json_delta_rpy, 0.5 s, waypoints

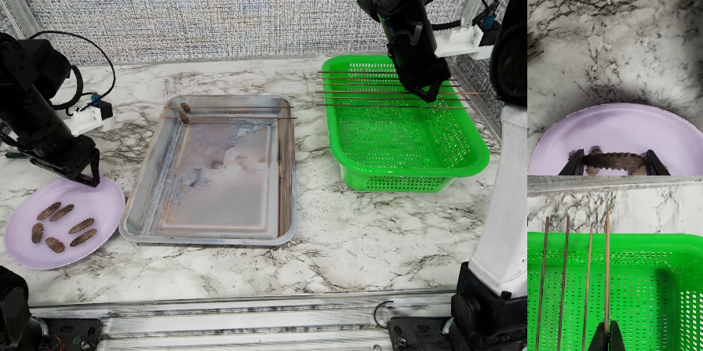R 374 -324 151, 4 -53 -85, -100 3 -6, 2. L 266 298 65, 10 -2 -99, -42 -91 -2, 45. Camera -124 -39 500, 66 2 -75, 0 -100 -2

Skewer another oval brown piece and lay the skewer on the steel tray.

{"right": {"position": {"x": -8.7, "y": 62.9, "z": 3.4}, "rotation": {"roll": -0.5, "pitch": 2.5, "yaw": 27.2}, "grip": 0.00}, "left": {"position": {"x": 10.0, "y": -5.7, "z": 27.9}, "rotation": {"roll": 9.4, "pitch": -1.7, "yaw": -12.9}, "grip": 0.47}}
